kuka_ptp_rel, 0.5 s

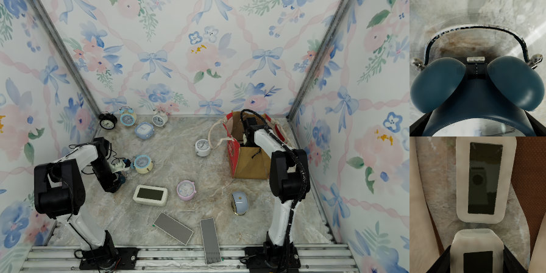R joints 7 115 88 -54 1 7, 415 -259 54, 15 0 -99, -1 -100 0, 53. L joints 12 105 68 -56 -7 60, 295 388 27, -9 10 -99, -75 -66 0, 91. Camera -115 -43 877, 63 -1 -78, -1 -100 1

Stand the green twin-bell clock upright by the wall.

R: PTP_REL {A1 0.01, A2 -0.19, A3 -0.38, A4 0.27, A5 -0.11, A6 -0.02}
R: GRIP(37.0)
L: GRIP(91.8)
